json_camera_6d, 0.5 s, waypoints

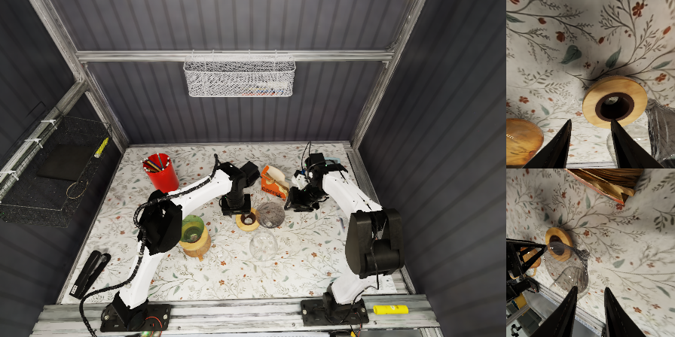R 138 143 873, -43 53 73, 90 24 36, 35. L -57 174 919, 3 64 77, 100 -6 1, 51. Camera 884, -1 -63 -77
{"right": {"position": [0.138, 0.143, 0.873], "rotation": [-0.009, -0.813, 0.582, 0.902, 0.245, 0.357], "gripper": 0.035}, "left": {"position": [-0.057, 0.174, 0.919], "rotation": [-0.055, -0.767, 0.639, 0.998, -0.063, 0.009], "gripper": 0.051}}

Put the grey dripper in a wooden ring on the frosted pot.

{"right": {"position": [0.132, 0.148, 0.867], "rotation": [-0.026, -0.780, 0.625, 0.878, 0.281, 0.387], "gripper": 0.036}, "left": {"position": [-0.055, 0.173, 0.922], "rotation": [-0.027, -0.776, 0.630, 0.999, -0.033, 0.002], "gripper": 0.052}}
